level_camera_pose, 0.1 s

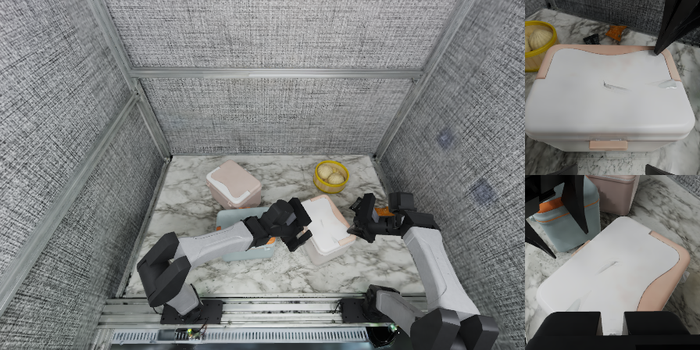R 309 732 341, -67 65 36, 46 -2 89, 0. L 126 763 346, 75 59 30, 38 -1 -93, 74. Camera 900, 0 77 63, 100 0 0
R577683335433565536546498589000 L531691337575559530538499407074

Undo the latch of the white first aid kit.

R579686334437570533548501588000 L531684337579553532538500407074
